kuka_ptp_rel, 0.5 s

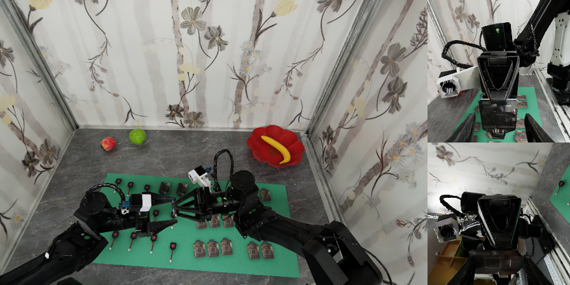R joints 36 89 43 46 -65 81, 208 42 259, -21 98 -1, 15 2 -99, 51. L joints -25 58 21 38 51 8, 204 60 255, 21 -98 0, -96 -21 -16, 57. Camera -99 -41 874, 67 -1 -74, 3 -100 4

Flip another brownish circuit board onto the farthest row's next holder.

R: PTP_REL {A1 0.00, A2 -0.19, A3 -0.02, A4 -0.36, A5 -0.01, A6 -0.11}
R: GRIP(40.3)
L: PTP_REL {A1 -0.05, A2 0.10, A3 -0.06, A4 0.13, A5 -0.07, A6 0.01}
L: GRIP(56.2)
